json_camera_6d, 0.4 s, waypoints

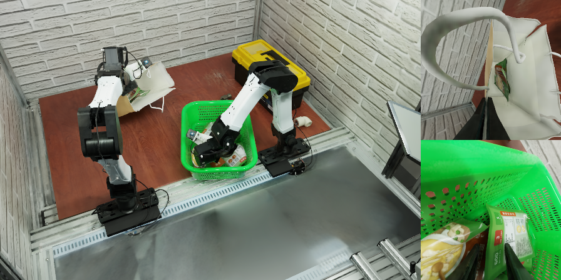R -7 21 1357, -30 -5 95, 45 -89 10, 39. L -306 -223 1298, -5 -17 98, 54 82 17, 2. Camera 1025, 0 -70 -71
{"right": {"position": [-0.007, 0.021, 1.357], "rotation": [-0.843, -0.453, -0.291, 0.445, -0.890, 0.097], "gripper": 0.039}, "left": {"position": [-0.306, -0.223, 1.298], "rotation": [0.838, -0.542, -0.053, 0.543, 0.822, 0.173], "gripper": 0.002}}

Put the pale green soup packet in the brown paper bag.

{"right": {"position": [-0.008, 0.032, 1.368], "rotation": [-0.837, -0.464, -0.290, 0.453, -0.885, 0.107], "gripper": 0.040}, "left": {"position": [-0.306, -0.223, 1.299], "rotation": [0.838, -0.543, -0.053, 0.543, 0.822, 0.173], "gripper": 0.000}}
